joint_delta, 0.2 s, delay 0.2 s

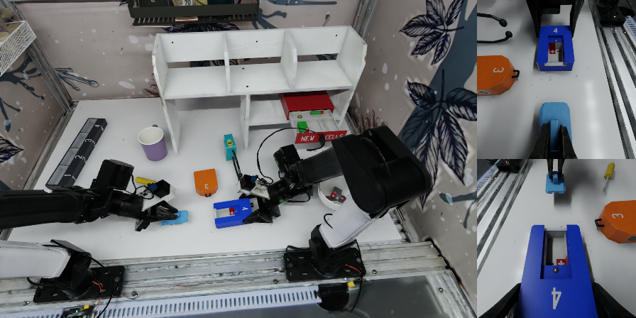R joints 16 83 23 -14 -53 -68, 165 -117 30, -6 82 -57, 100 6 -2, 70. L joints -29 68 16 0 44 42, 153 87 52, 4 -81 -59, -100 -7 2, 8. Camera -227 -69 712, 65 -5 -76, -8 -100 -1

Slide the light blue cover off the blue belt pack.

R504545485586439523459 L500500500500500500492
